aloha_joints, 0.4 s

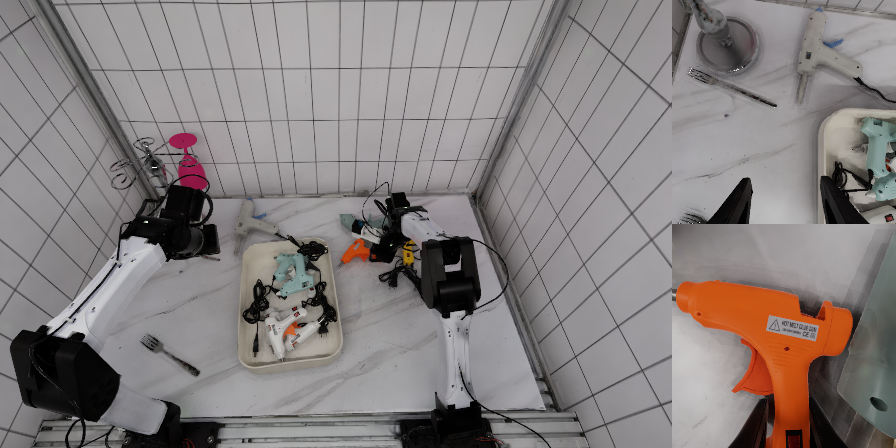R joints 7 132 103 -46 -20 -54, 483 -183 14, 18 37 -91, 90 -43 0, 28. L joints -12 87 82 -53 -12 -19, 383 259 214, 55 9 -83, 17 -99 0, 51. Camera -134 -61 891, 65 0 -76, -1 -100 -1
[-0.215, 1.523, 1.428, -0.918, -0.208, -0.324, 0.54, 0.124, 2.310, 1.791, -0.804, -0.356, -0.949, 0.30]

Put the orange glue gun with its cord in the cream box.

[-0.215, 1.523, 1.428, -0.918, -0.208, -0.324, 0.55, 0.119, 2.213, 1.942, -1.072, -0.379, -1.009, 0.00]
